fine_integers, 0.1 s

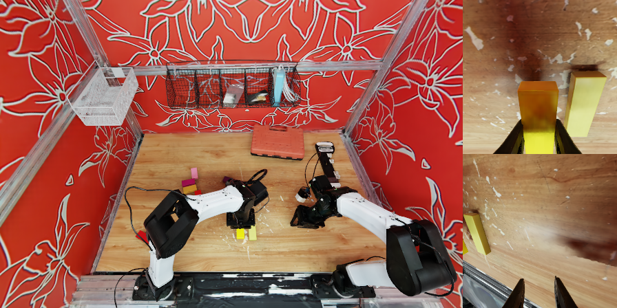R 201 -181 54, -1 46 -89, -2 -89 -46, 33. L 202 34 40, -3 1 -100, -1 -100 -1, 29. Camera -107 53 869, 63 1 -78, -1 -100 -2
20064,-18146,5429,-26626,181,235,3263,20182,3426,3997,-31355,89,470,2856

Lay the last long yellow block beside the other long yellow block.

20063,-18131,5450,-26624,181,236,3174,20282,3022,3188,-31409,-2,221,1440
